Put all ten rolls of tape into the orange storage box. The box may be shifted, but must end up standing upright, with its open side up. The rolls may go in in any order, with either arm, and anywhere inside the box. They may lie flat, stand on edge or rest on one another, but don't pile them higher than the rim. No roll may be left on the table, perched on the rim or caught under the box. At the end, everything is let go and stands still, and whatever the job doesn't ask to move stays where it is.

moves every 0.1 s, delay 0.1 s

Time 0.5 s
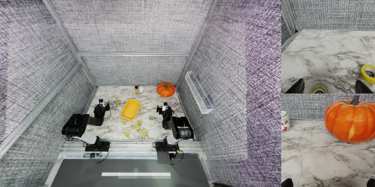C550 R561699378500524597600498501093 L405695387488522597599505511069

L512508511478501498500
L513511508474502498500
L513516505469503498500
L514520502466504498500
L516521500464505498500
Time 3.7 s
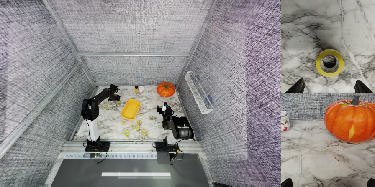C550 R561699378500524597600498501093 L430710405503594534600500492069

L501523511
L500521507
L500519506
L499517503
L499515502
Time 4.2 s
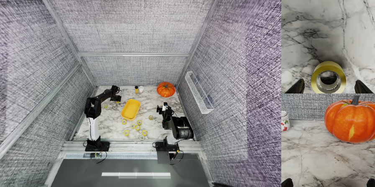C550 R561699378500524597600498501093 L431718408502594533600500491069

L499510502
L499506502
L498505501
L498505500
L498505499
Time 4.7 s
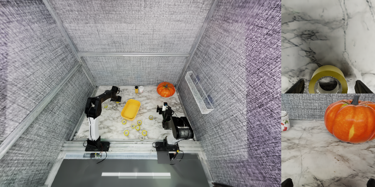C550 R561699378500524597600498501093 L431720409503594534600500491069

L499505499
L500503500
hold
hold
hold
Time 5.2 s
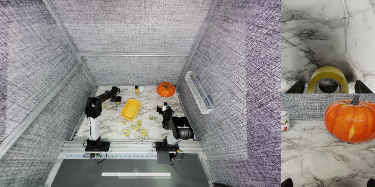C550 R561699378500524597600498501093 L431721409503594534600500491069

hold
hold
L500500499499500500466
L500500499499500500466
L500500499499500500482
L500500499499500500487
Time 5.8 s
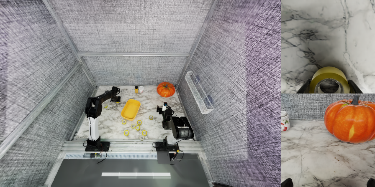C550 R561699378500524597600498501093 L431721409503594534600500491048

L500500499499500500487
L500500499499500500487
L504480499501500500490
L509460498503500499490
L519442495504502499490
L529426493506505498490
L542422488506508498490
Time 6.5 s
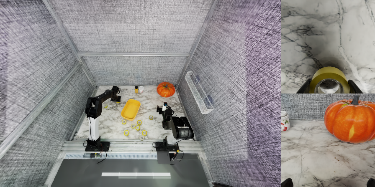C550 R561699378500524597600498501093 L433717407503595531599501490048

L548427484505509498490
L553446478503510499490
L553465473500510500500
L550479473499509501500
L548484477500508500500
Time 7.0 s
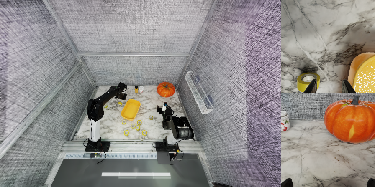C550 R561699378500524597600498501093 L456700400509594532596500473035

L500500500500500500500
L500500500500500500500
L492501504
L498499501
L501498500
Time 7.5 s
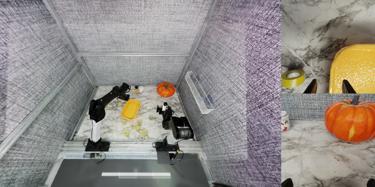C550 R561699378500524597600498501093 L462699397511595531595499469035

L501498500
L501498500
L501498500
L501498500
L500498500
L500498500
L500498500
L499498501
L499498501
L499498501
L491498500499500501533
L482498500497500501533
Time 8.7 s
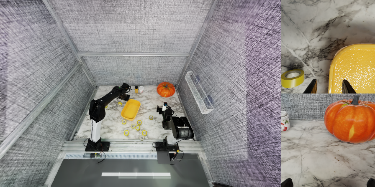C550 R561699378500524597600498501093 L463699397511595531595499469043

L470499499491501504518
L458499498485501506500
L458501499483501506500
L463508494481502506500
L470515487481503505500
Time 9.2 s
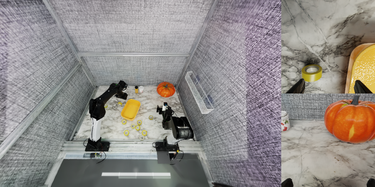C550 R561699378500524597600498501093 L451697400505597523595502470067

L476515485482504504500
L479515487486503503500
L480515490489502502500
L484515492492502500500
L488517494494501500500
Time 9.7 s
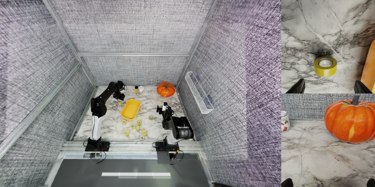C550 R561699378500524597600498501093 L443702398500600509595503468067

L492515494495501499500
L496509498497501499500
L498504500
L498502501
L498502500
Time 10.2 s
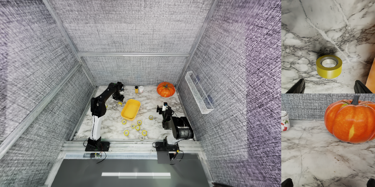C550 R561699378500524597600498501093 L441705397499600506594503467067

L498502500
L498502499
L498502499
L499502499
L500502499
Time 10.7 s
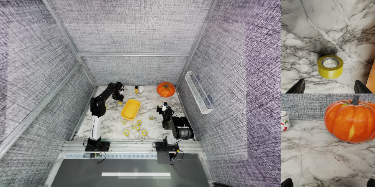C550 R561699378500524597600498501093 L441705397500600506594502467067

L500502499
hold
hold
hold
hold
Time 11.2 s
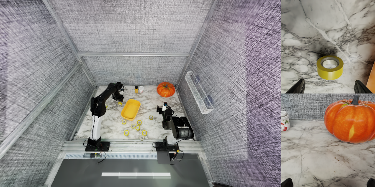C550 R561699378500524597600498501093 L441706397500600505594501467067

hold
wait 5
L500510499
L499521497500501500500
L499530496
L500531498
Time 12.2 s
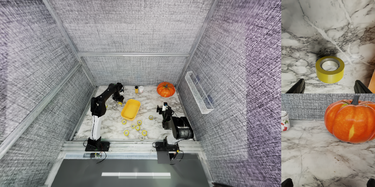C550 R561699378500524597600498501093 L440710395500600502594501466067

L502521505504501498500
L503515508505500498500
L503509507505500498500
L502507505503500499500
L501505502
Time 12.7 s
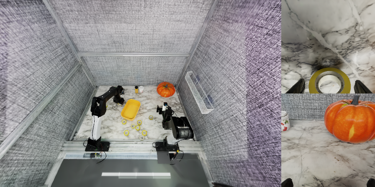C550 R561699378500524597600498501093 L440718395500600502594501466067

L501503501
L501503501
L500503500
L500503499
L500503499
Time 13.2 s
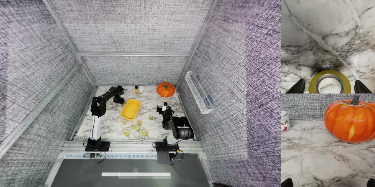C550 R561699378500524597600498501093 L440719396500600504594501466067

L500502499
hold
hold
hold
hold
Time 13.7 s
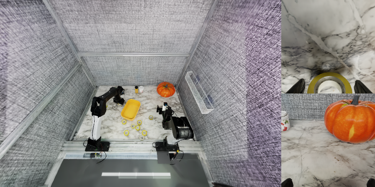C550 R561699378500524597600498501093 L440720395500600504594501466067

L500498500
L500497500
L500497500501500500466
L500498500501500500466
L500497500501500500481
L500497500501500500485
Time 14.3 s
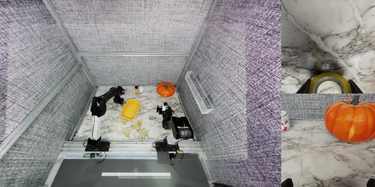C550 R561699378500524597600498501093 L440720395500600503594501466049

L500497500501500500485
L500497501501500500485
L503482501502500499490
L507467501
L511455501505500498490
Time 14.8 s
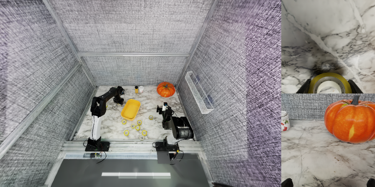C550 R561699378500524597600498501093 L440720395500600503594501466049

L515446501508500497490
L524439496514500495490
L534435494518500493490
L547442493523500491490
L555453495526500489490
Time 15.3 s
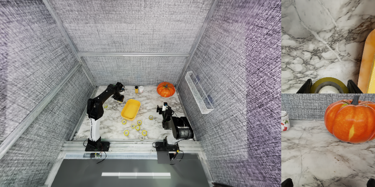C550 R561699378500524597600498501093 L447699394506598518594501465042

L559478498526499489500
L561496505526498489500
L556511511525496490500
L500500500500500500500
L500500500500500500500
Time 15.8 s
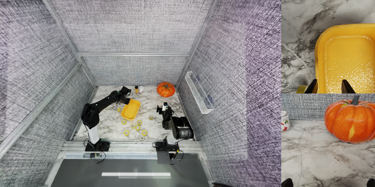C550 R561699378500524597600498501093 L467696386516591538592500460034

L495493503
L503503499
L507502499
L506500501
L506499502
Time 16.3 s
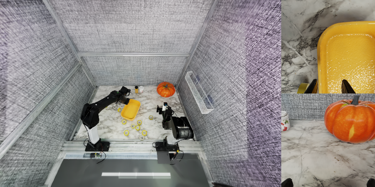C550 R561699378500524597600498501093 L465695386516591537592500461034

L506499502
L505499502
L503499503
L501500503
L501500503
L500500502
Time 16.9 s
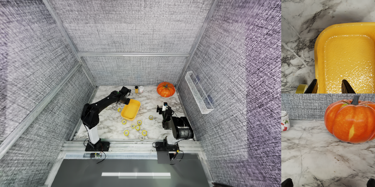C550 R561699378500524597600498501093 L466695386517591538592500460034

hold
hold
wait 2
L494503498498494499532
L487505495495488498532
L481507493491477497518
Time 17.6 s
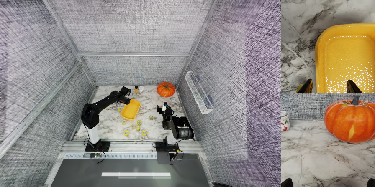C550 R561699378500524597600498501093 L466695386516591539592500462056

L477510488487469496500
L473511487484463496500
L472511488482460496500
L474510489482458496500
L475513488481458496500
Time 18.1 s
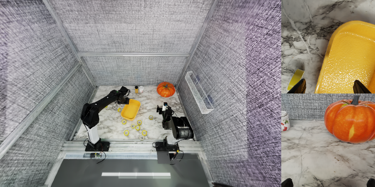C550 R561699378500524597600498501093 L460696384509594532600491497065

L475515484479457496500
L476515483479457496500
L477514482479457495500
L478513481479458495500
L478514480478458494500
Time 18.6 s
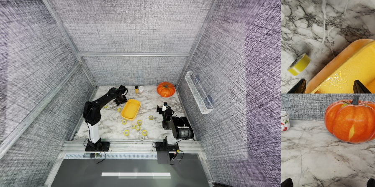C550 R561699378500524597600498501093 L452699383504598518588488547065

L478514480478458494500
L478517479479461495500
L479517478480464495500
L484518479484475497500
L487520478487484499500
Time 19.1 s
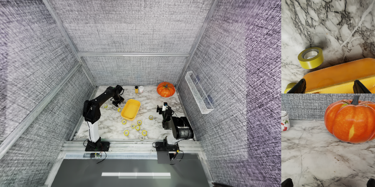C550 R561699378500524597600498501093 L445702380507600504557493582065

L492517480489491500500
L495511485492495500500
L496506490494497499500
L496506490494497500500
L495506489494497500500
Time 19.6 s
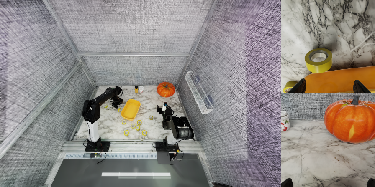C550 R561699378500524597600498501093 L443705378508600499550497587065

L495506489494497500500
L495505490494498500500
L496503492495499501500
L498502494497500501500
L499502495
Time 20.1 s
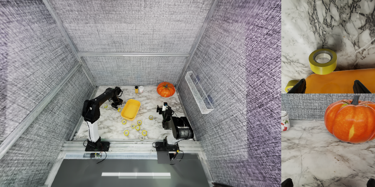C550 R561699378500524597600498501093 L442706376508600496548500588065

L500502497
L500502498
hold
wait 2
L499511497499499500500
L497520495499497500500
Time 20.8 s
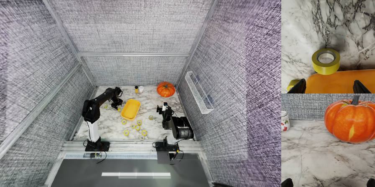C550 R561699378500524597600498501093 L442707375508600494548502588065

L498528497
L500529504503498499500
L502524511505499498500
L502521512505499498500
L503514512505499498500
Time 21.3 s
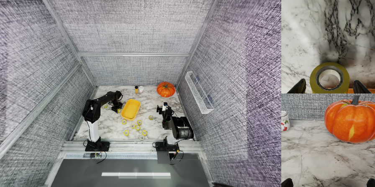C550 R561699378500524597600498501093 L440718370506599489546507588065

L502509511505499498500
L502504510505499499500
L502502509504499499500
L501501508503499499500
L501500507
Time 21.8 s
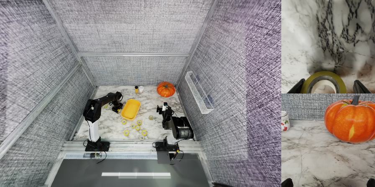C550 R561699378500524597600498501093 L440721372507599491546504589065

L501500507
L501500507
L501500506
L500499505
L500499504
L500499503
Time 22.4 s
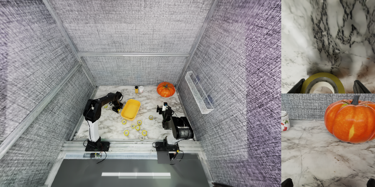C550 R561699378500524597600498501093 L441721373508599493546503589065

L500499502
hold
hold
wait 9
L500500500500500500471
L500500500500500500471
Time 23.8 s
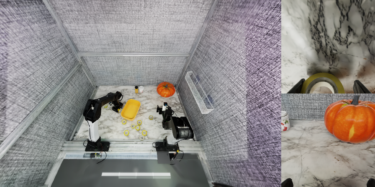C550 R561699378500524597600498501093 L441721373508599494546502589059

L500500500500500500484
L500500500500500500488
L500500500500500500488
L500500500500500500488
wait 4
L501481501502500499490
L502463502504501499490
L505446503508509501490
